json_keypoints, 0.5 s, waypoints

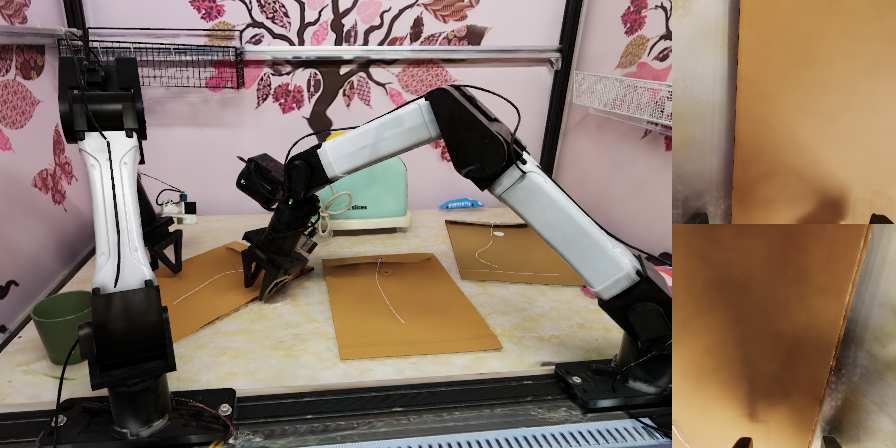R 287 191 25, 14 42 -90, -60 -69 -41, 33. L 404 376 22, 2 -29 -96, -64 -74 21, 72. Camera -436 137 399, 93 -11 -34, -11 -99 0
{"right": {"points": [271.1, 140.4, 132.3, 303.3, 209.0, 35.6, 271.7, 172.4, 13.7]}, "left": {"points": [401.2, 410.9, 136.8, 374.2, 342.5, 31.5, 433.1, 410.0, 12.5]}}

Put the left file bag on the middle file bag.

{"right": {"points": [272.4, 138.0, 121.2, 303.9, 206.1, 23.8, 272.2, 169.0, 2.3]}, "left": {"points": [398.6, 409.4, 130.3, 370.8, 340.5, 25.6, 429.3, 408.2, 5.6]}}
